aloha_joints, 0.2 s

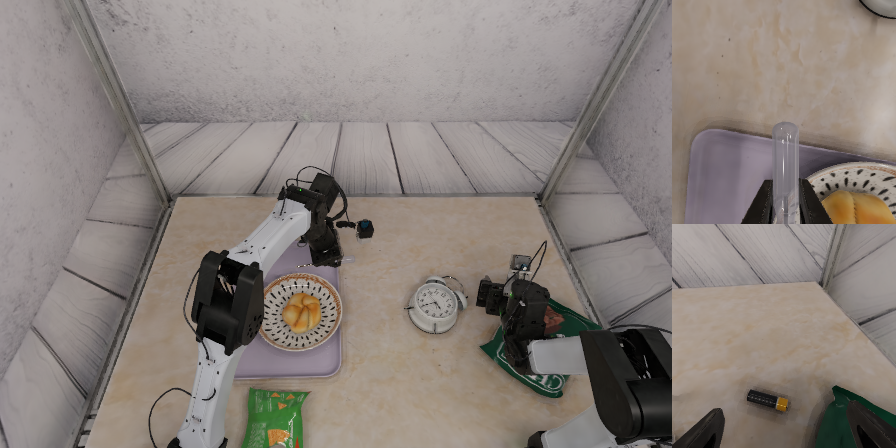R joints 2 89 22 44 16 1, 382 -339 87, 89 -25 -38, -23 -97 9, 88. L joints -25 130 118 -64 14 53, 440 63 104, 13 -32 -94, -98 -19 -7, 17. Camera -135 66 879, 66 -1 -75, -1 -100 0
[-0.431, 2.271, 2.067, -1.113, 0.238, 0.922, 0.19, 0.043, 1.556, 0.377, 0.768, 0.288, 0.016, 1.00]

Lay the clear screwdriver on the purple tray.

[-0.291, 2.434, 2.344, -1.247, 0.305, 1.125, 0.00, 0.043, 1.556, 0.377, 0.768, 0.288, 0.016, 1.00]
